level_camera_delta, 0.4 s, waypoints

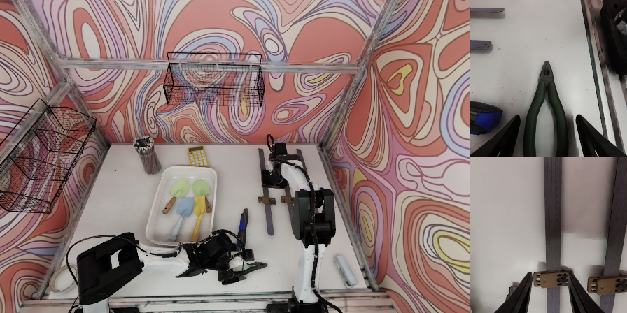R 168 840 549, -15 96 24, 99 16 1, 47. L 49 885 231, 71 70 6, 9 -1 -100, 76. Camera 910, 2 76 64, 100 -3 0

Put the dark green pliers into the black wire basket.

R500436478501500500501 L503501503501499497501
